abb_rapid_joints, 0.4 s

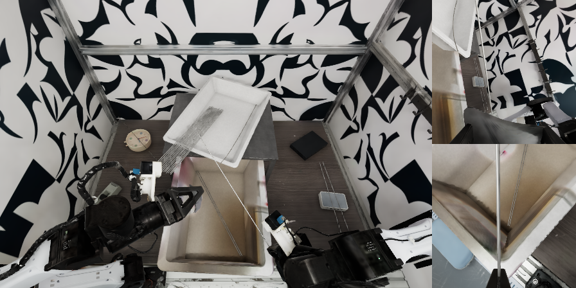R joints 104 57 73 -83 27 61, 33 -108 270, 36 45 -82, 63 -76 -14, 2. L joints -72 38 63 -33 -16 -66, 126 94 408, 57 -80 -17, -26 -38 89, 61. Camera -106 48 903, 61 -1 -79, 0 -100 1
T_ROB_R: MoveAbsJ [104.0,56.7,72.8,-83.2,27.4,60.8], vmax, fine, tool0;
T_ROB_R: g_MoveTo 1.7;
T_ROB_L: MoveAbsJ [-71.6,38.0,62.9,-33.5,-16.3,-66.0], vmax, fine, tool0;
T_ROB_L: g_MoveTo 60.9;

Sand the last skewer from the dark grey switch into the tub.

T_ROB_R: MoveAbsJ [106.6,56.1,74.4,-83.8,30.3,63.1], vmax, fine, tool0;
T_ROB_R: g_MoveTo 0.0;
T_ROB_L: g_MoveTo 56.8;
